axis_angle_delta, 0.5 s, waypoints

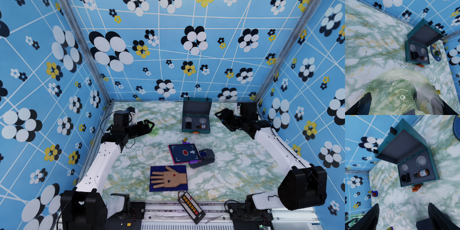R 405 -191 221, 66 43 -62, -22 -67 -70, 69. L 349 206 220, 66 -48 -58, -8 -81 58, 80. Camera -119 67 883, 64 0 -77, 1 -100 0

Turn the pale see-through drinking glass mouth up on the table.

right position: 3.7 -4.7 -5.4; rotation: -0.92 0.12 0.38 17.5; gripper: 6.8
left position: 0.2 5.2 -6.5; rotation: 0.99 0.13 0.08 18.4; gripper: 7.4
